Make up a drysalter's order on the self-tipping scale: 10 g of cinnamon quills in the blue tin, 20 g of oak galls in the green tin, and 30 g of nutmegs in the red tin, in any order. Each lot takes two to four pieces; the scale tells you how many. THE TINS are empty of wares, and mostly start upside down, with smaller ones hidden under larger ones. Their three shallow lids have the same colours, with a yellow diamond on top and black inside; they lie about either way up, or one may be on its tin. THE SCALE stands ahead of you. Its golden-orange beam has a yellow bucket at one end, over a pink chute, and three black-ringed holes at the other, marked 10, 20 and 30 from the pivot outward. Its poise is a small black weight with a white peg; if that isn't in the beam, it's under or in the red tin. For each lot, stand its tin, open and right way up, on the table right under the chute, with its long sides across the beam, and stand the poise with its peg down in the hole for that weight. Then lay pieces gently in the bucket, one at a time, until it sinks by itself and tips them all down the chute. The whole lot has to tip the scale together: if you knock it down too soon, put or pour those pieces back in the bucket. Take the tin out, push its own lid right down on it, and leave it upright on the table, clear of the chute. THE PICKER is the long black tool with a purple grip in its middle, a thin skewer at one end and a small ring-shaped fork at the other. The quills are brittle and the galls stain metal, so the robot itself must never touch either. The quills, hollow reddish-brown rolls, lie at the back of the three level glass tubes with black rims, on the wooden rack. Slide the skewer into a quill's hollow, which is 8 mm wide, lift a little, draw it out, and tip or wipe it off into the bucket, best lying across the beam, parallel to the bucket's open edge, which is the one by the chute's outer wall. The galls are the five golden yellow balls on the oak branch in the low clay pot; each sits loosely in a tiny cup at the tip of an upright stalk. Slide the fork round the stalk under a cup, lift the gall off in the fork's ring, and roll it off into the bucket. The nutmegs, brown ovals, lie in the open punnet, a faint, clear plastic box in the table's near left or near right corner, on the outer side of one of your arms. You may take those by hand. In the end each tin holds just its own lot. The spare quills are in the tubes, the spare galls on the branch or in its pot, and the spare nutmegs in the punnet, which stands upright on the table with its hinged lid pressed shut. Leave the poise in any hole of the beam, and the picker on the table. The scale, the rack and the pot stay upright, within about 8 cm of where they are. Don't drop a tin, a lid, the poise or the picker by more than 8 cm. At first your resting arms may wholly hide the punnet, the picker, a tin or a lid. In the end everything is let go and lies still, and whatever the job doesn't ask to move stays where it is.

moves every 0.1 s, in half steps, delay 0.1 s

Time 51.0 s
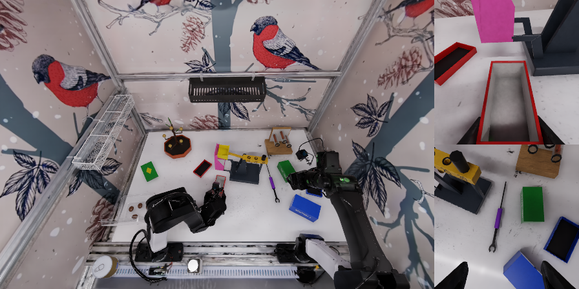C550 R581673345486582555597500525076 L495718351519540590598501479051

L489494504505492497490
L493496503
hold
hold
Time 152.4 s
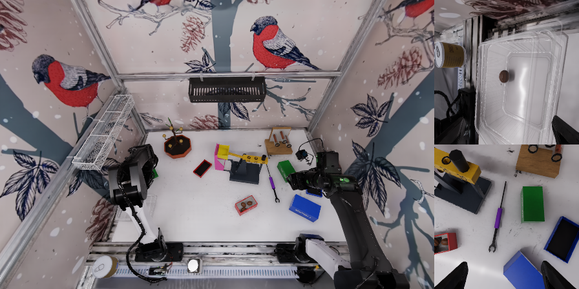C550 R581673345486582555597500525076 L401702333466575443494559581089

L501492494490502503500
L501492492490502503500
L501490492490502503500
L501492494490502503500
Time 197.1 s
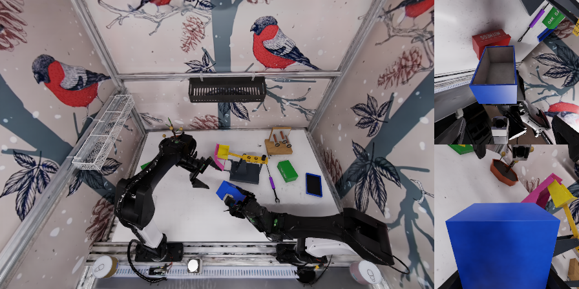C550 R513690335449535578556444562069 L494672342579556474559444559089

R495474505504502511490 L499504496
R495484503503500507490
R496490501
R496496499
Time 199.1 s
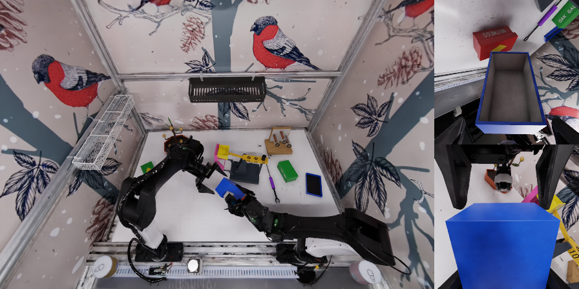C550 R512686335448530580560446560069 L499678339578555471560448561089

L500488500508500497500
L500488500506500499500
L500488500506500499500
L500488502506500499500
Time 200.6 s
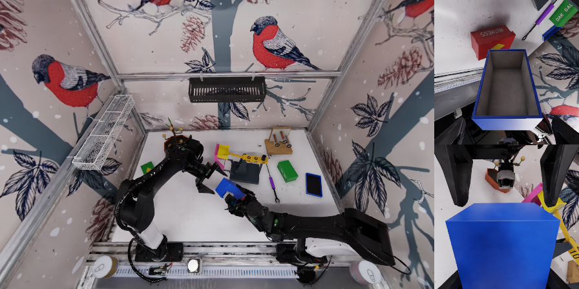C550 R512687335448531579559446560069 L499677339578556473559446559089

L517508507
L528516502502496498500
L527520492500498500500
L520524485496500501500
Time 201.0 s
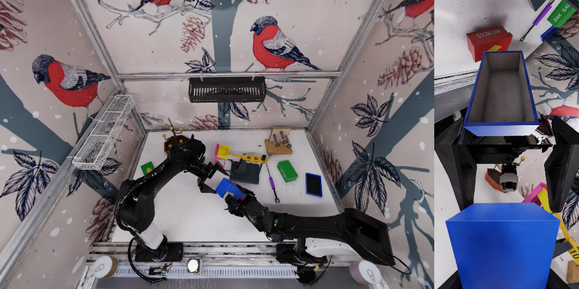C550 R512687335448531579559446560069 L503678338579556473559445559089

L509516491
L503510496
L498510498
L498508498
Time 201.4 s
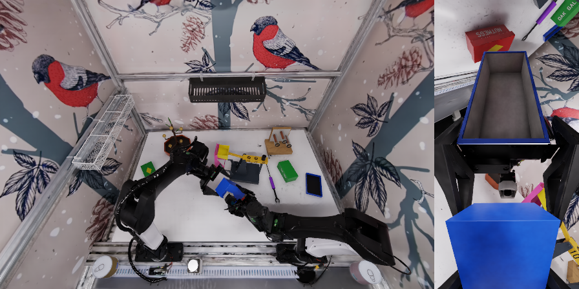C550 R512687335448531579559446560069 L504679338579556473559445559089

L498508498
L498506498
L498504500
hold
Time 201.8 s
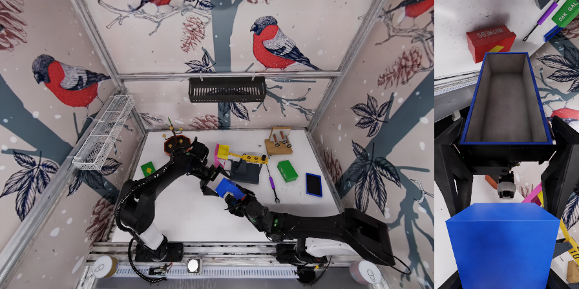C550 R512687335448531579559446560069 L504680337578556473559446560089

hold
hold
L500500500500500500473
L500500500500500500473
L500500500500500500485
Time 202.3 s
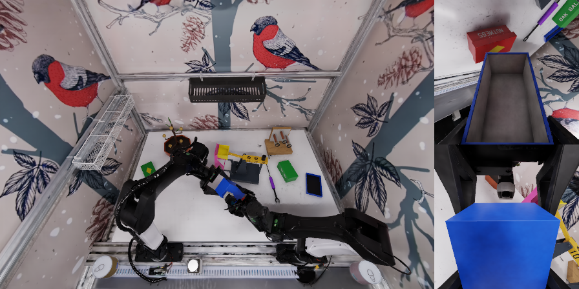C550 R512687335448531580560446559069 L504680337578556473559446560070

L500500500500500500492
L500500500500500500492
L500500500500500500492
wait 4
R500500500500500500521
R500500500500500500521
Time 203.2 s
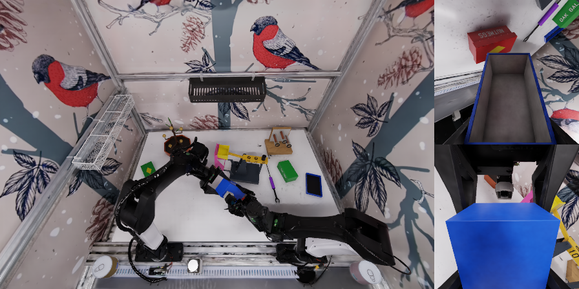C550 R512687335448531580559446560074 L504680337578556473559446560070

R504506501498500498515
R510512501497504493500
R528516486496506489500 L501498496
R546520472494510485500 L499498492498504498490
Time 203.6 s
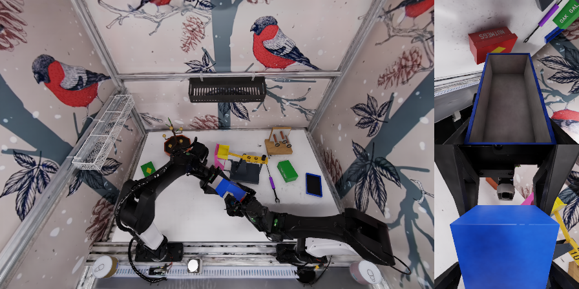C550 R512687335447532579558446561089 L504681337578557473560447560070

R566516453490510484500 L486494498500504500490
R583522441488512484500 L475486504
R600536454474514482500 L469488522515500506490
R609548474464516481500 L466490539531498511490
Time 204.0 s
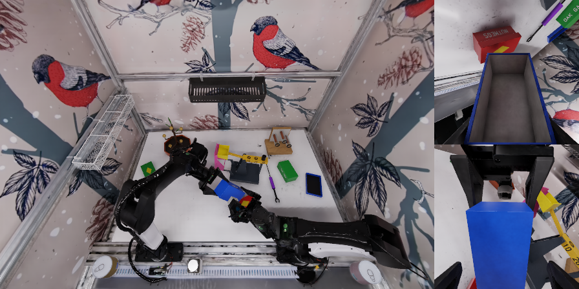C550 R517681325445533577558449564089 L501681337577558472561448560070

R623550504450524485500 L475504547554496520490
R627538519439528491500 L483510550573496529490
R628520525436534499500 L487514547586494535490
R623514518435532503500 L487520545589492539490
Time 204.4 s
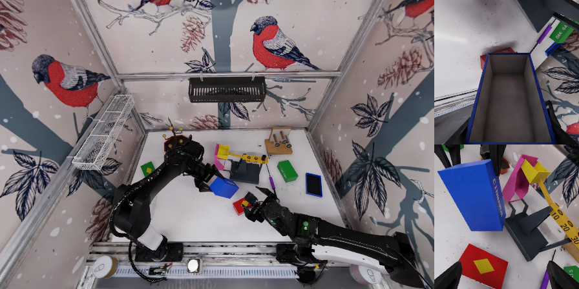C550 R536680330456548576569464563089 L497683341569572491567441545070

R615514513439530503500 L487520547591490542490
R610518508441528503500 L486512555593488540490
R602516505443526504500 L487504559595488538490
R598514504445524506500 L489496561598488537490
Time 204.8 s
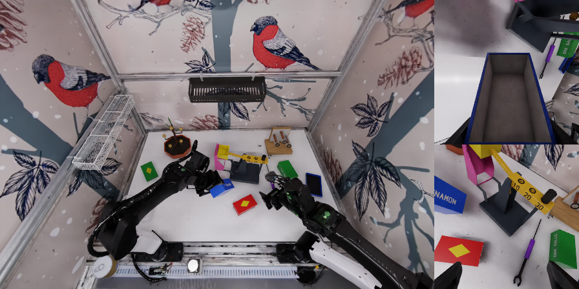C550 R556675338471562572585482550089 L495689341553582521580444522070

R598510508447524506500 L491490561600488535490
R598508508450526509500 L491482563602488533490
R586506507458524508500 L493478560605486531490
R572508505465520507500 L496472558605486528490
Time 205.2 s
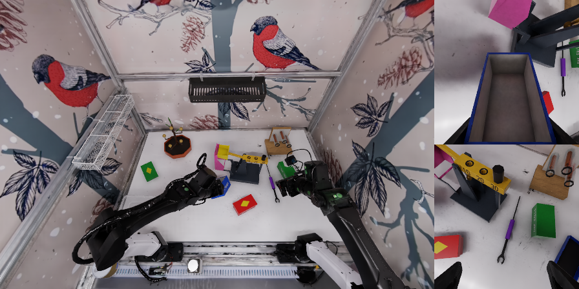C550 R574672345483575563595495532089 L494695342538576552590456499070

R551510497475514504500 L499472550601486527490
R535508495483510504500 L497470546597486524490
R518508488488506502500 L502476541588484523490
R506510487490502503500 L503484535580484522490
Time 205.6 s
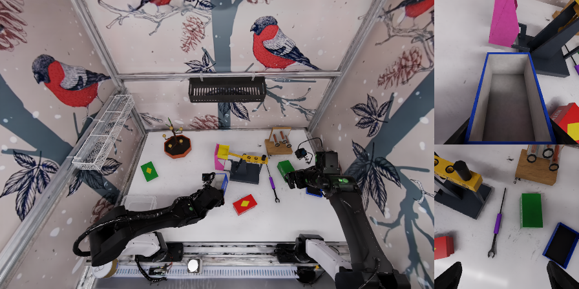C550 R581671348486580559597498525089 L494701343528557578596477482070

R502514484490500503500 L508494531566486518490
R502514484490500501500 L510502530555486512490
R502514484492500501500 L508512531540488506490
R502514484492500501500 L504522529528490502490
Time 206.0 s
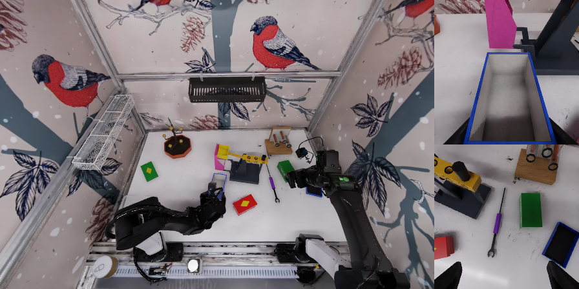C550 R581671347486580558597499526089 L494711344520543588598497479070

R502512486492502501500 L497520522518490501490
R501510490494500501500 L491520517512490502490
R501508494 L492504513510490499490
R501504496 L490502511508492501490
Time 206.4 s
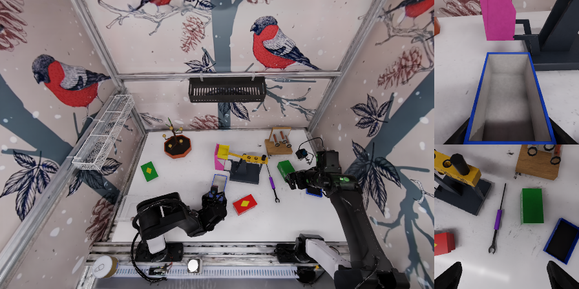C550 R581672346486582555597500525089 L495715346519540590598499480070

L491500509506494501490
L491500509504494501490
L491500507504494503490
L491500507504494503490
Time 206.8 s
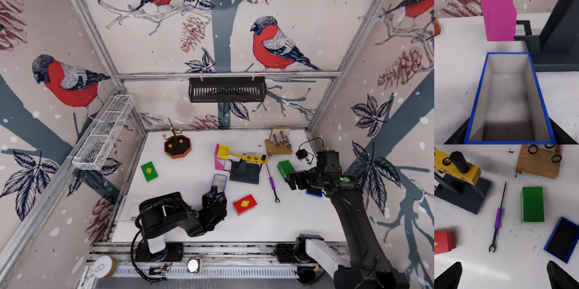C550 R581673346485582555597500526089 L495715346519540590598499480070

L491500507504494503490
L493498505504494501490
L493498505
L495498503
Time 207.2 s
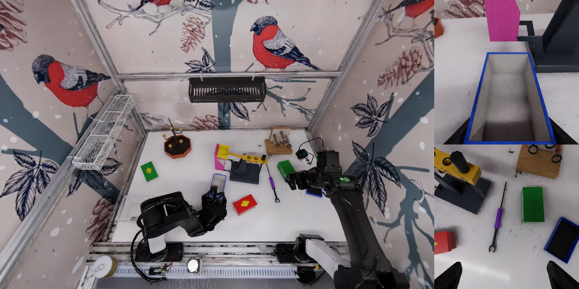C550 R581673346485582555597500526089 L494716346517539591598500482070

hold
hold
hold
hold
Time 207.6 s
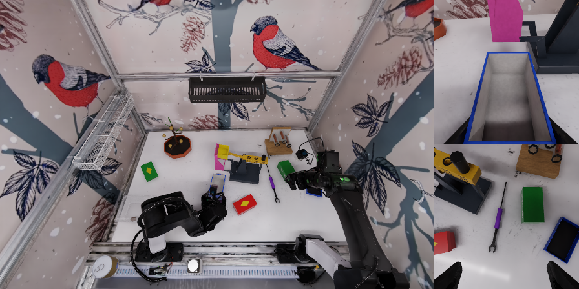C550 R581673345485582555597500526089 L493716347516538591599500483070

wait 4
L502498500
hold
hold
L504498501
L504498503
L505502507
L506506513
L509506522
L512506528
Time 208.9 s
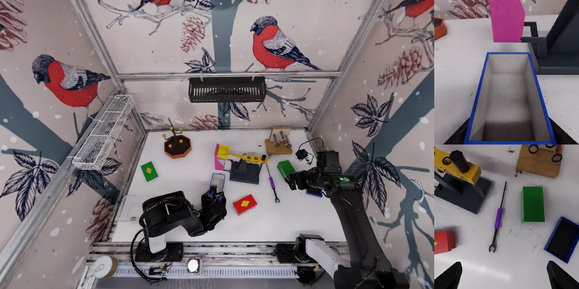C550 R581673345485582555597500526089 L493716348515537592599500484070

L516504531500506502490
L520506531498508502490
L521506533498510502490
L523506538496510501490
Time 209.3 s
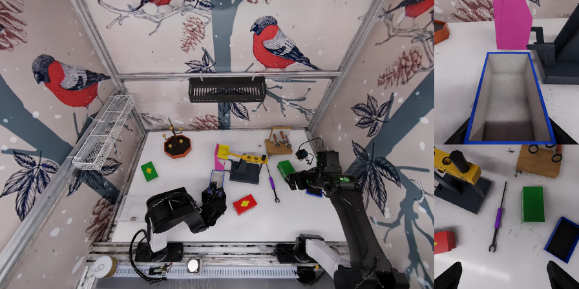C550 R581673345485582555597500526089 L493716354513536592599500486070

L522506540495510503490
L524508542495510503490
L524508542495510503490
L524508542496512501490
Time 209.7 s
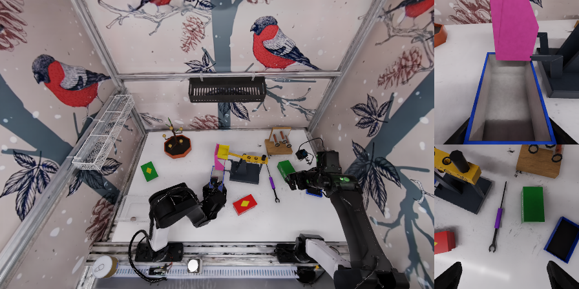C550 R581673345485582555597500526089 L494716361512536592599500487070

L522508542495512503490
L524508542495510503490
L526508542495510503490
L524508540495510503490
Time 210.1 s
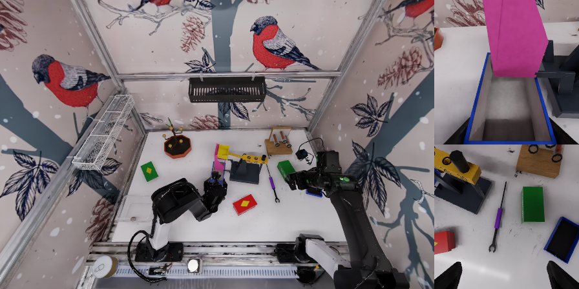C550 R581673346485582555597500526089 L496716368512536593599500487070

L521508539496510501490
L519508537496508501490
L518506527496508499490
L518506515496508499490
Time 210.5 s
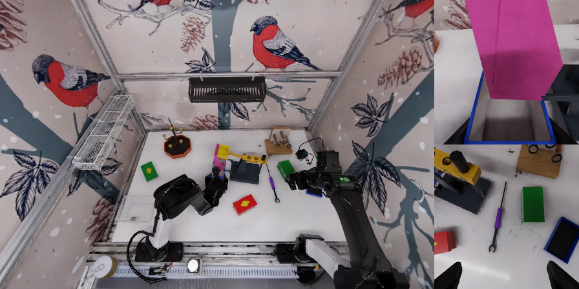C550 R581673346485582555597500526089 L496716375512536593599500488070

L516506504496508501490
L516506502496508501490
L516506502496508501490
L516506500496508499490
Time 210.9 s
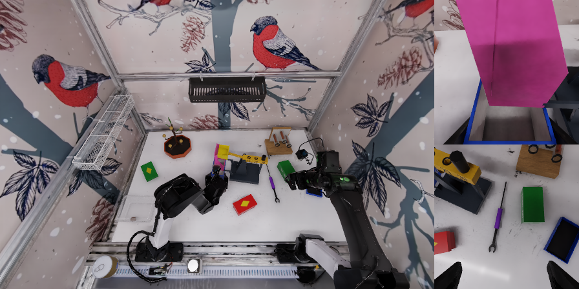C550 R581673346485582555597500526089 L496716375512536593599500487070

L514506500496508499490
L512506500496506499490
L508506499
L504506499
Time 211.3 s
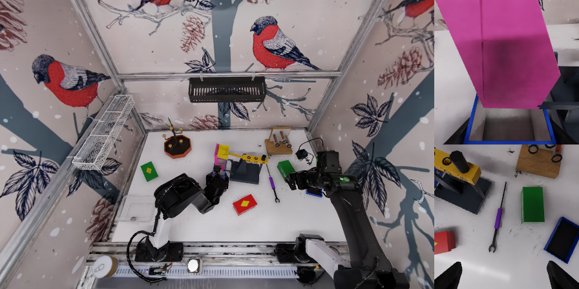C550 R581673346485582555597500526089 L498716375514537592599499485070

L502506498
L500506498
L500506498
L498504498
L498504498
L498504498
L498504498
L498504498
L498504498
L498504498
L498504498
L498504498
L498504498
L498504498
L498504498
L498504500
L498504500
R502500502500506500460 L498504498500500502515
R503502505498510500460 L498504500500500502515
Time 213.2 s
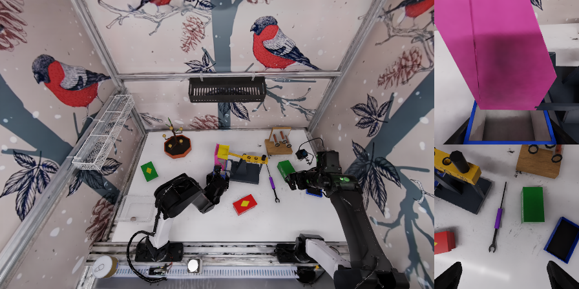C550 R581673346485582555597500526071 L498716375515537592599499484072

R493502519492518499469 L496502499500500502511
R483502532484524498490 L498492502
R451496560476526497495 L496482485505496497500
R432486579473530494500 L491476466505496497500
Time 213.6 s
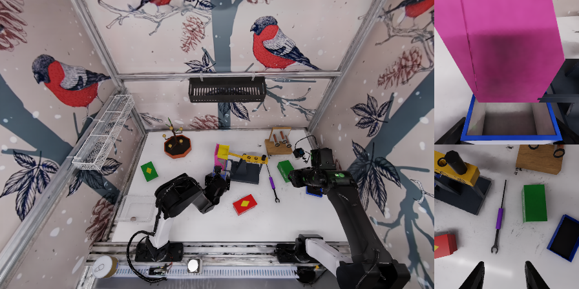C550 R577674350488586549598502521041 L498719374514540591599501484083

R415486587471526494500 L490456446510494497500
R413488584471524492500 L493430436517496496500
R427490570477520491500 L507394454529496492500
R439490558481516491500 L514374474540496492500
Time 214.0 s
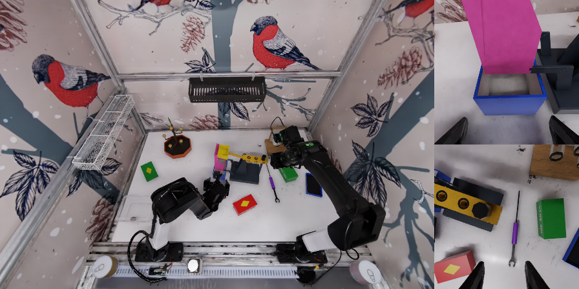C550 R560673368492592538599503515041 L497715364515538591598502483083

R463492535487510492500 L525360498548496491460
R476490525495506495500 L531352507552496489460
R491494505495504493500 L531368511546496491460
R499496496497504493500 L531378513540498488463
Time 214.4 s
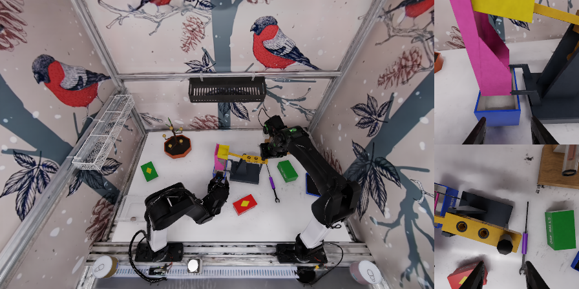C550 R554672374493594535599503513041 L502701364517520596598503482035

R501496494497504493500 L523406509528498488472
R501500492497504493500 L513434506520498491491
R501500494497502493500 L508452503513498492500
R501498494497502495500 L506458501511498492500
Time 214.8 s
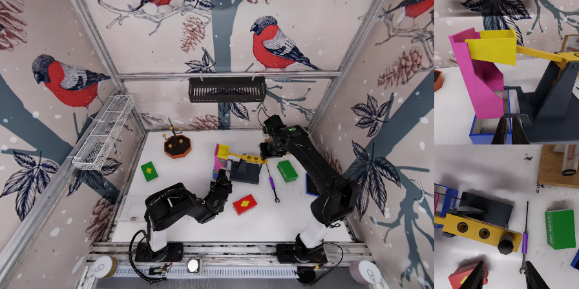C550 R554671374494594534599502512041 L504694365518512598598503481004

R501498496 L506462501509498491500
L506462501509498493500
L506464501509496493500
L506466501509498493500
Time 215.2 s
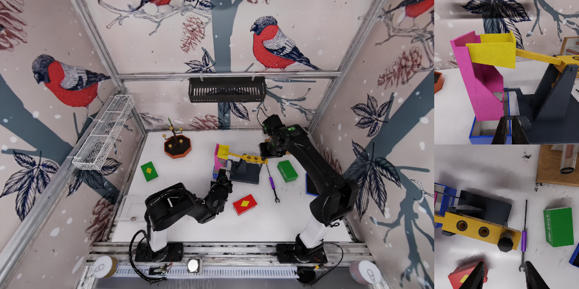C550 R554671374496594533599500511041 L505692365518510598598502482004

L502474500507498495500
L498484500
L498490500
hold
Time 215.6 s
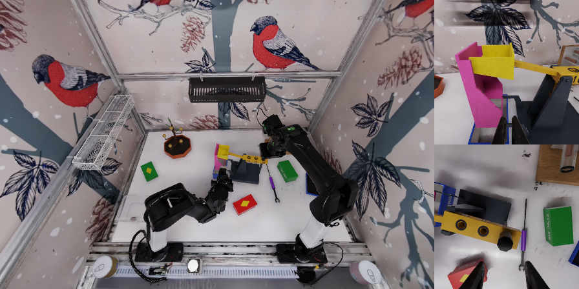C550 R554671373496594533599500511041 L505689365517507598599500483004

hold
hold
L502504500
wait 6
L500504500
L500504500
L500504500
hold
hold
hold
hold
R499500508504500501500 L499502504
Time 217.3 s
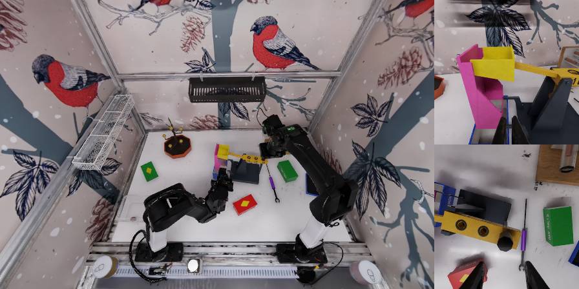C550 R554671374496594533599500511041 L505689365517507598599501483004

R496500514506500501500 L501504508
R495516521508500501500 L504506525498502502500
R496534528508500501500 L508508540
R498554524502500500500 L511512552
R501564520 L508520556497502506500
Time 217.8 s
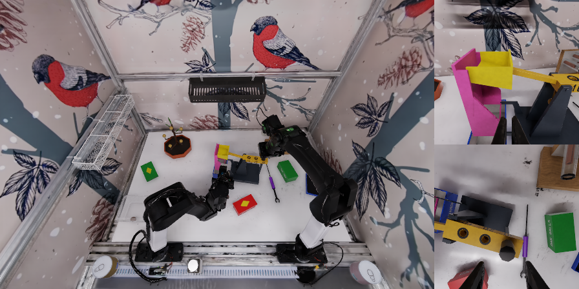C550 R553674377495593536599501511041 L506687370517506598599499483004

R504552511496500497500 L507522548495502507500
R506540501494500497500 L506518541495500507500
R506522499 L502508527497500506500
R507516497 L500502516
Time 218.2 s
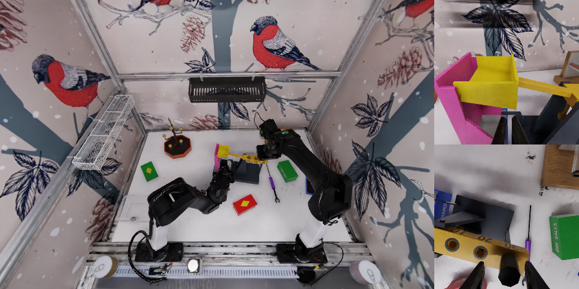C550 R552680378495594535599501511041 L507687376517507598599499483004

R507514495 L497500508
R507514495 L497494506500500502500
R509514495 L497490506
R509514495 L497486506
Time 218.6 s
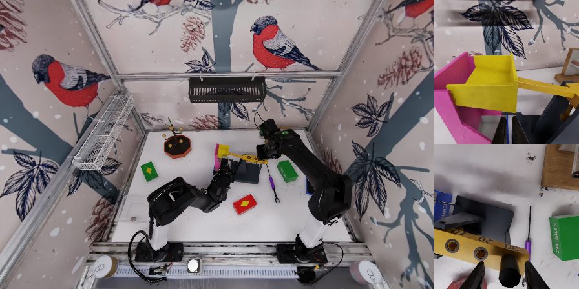C550 R552680378495594535599501511041 L507688376517509598599501483004

R507512495 L497486506
R507508497 L497486506
R504504499 L497486506
L497488506
